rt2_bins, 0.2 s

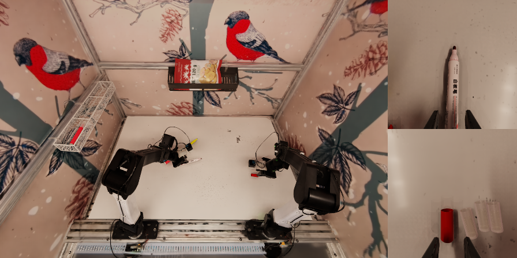R 273 -324 42, 10 31 -94, 99 -12 6, 27. L 350 88 43, 21 -63 -75, -94 -34 2, 27. Camera -100 46 874, 64 0 -77, 0 -100 1

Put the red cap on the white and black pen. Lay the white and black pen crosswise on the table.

0 128 128 128 128 128 128 180 128 127 123 128 128 129 179
